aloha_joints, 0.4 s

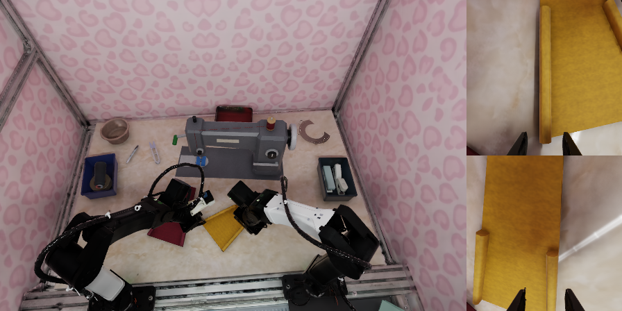R joints 44 86 49 -38 0 89, 212 -101 50, 17 17 -97, -69 -68 -24, 33. L joints -36 92 43 -15 21 24, 241 55 37, 13 -52 -84, -91 -40 11, 30. Camera -137 -36 998, 55 -4 -83, -7 -100 0
[-0.625, 1.599, 0.758, -0.262, 0.359, 0.414, 0.33, 0.767, 1.504, 0.848, -0.670, 0.002, 1.561, 0.36]

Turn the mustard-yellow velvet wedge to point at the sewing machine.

[-0.655, 1.654, 0.742, -0.151, 0.340, 0.377, 0.33, 0.760, 1.571, 0.811, -0.584, -0.003, 1.555, 0.37]
